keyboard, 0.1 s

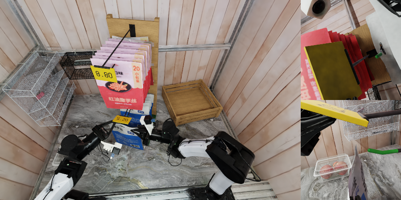R -92 634 362, -97 -1 24, 24 14 96, 3. L -172 557 357, 67 -8 74, -29 89 36, 2. Camera 858, -1 75 66, 100 1 0

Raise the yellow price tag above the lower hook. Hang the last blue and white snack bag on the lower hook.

R> a1 x3 L> x1
